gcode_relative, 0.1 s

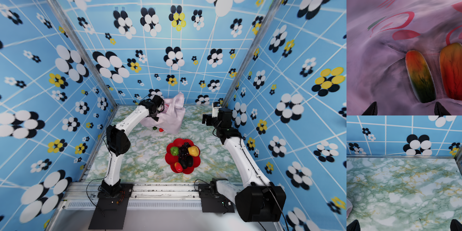R 396 -304 254, 86 1 -50, 1 -100 0, 92. L 484 100 145, 44 9 -89, -46 -83 -31, 61. Camera -47 -53 799, 64 0 -77, 0 -100 0

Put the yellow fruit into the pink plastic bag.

T2 G91 G1 X-3.7 Y-9.3 Z24.0 A-2.2 B-2.6 C-0.8 S62.0
